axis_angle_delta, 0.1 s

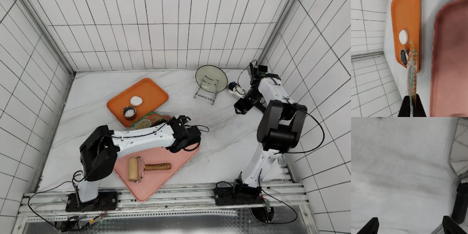R 400 -391 93, 19 2 -98, 65 -75 11, 81. L 273 39 149, 70 44 -56, -45 -34 -83, 3. Camera -103 -25 847, 52 -3 -86, -4 -100 1

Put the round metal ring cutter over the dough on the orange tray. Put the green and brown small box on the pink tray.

right position: 1.4 -3.6 0.5; rotation: -0.64 0.76 0.12 4.1; gripper: 7.4
left position: -2.1 -3.2 0.5; rotation: -0.26 -0.38 -0.89 3.9; gripper: 0.0
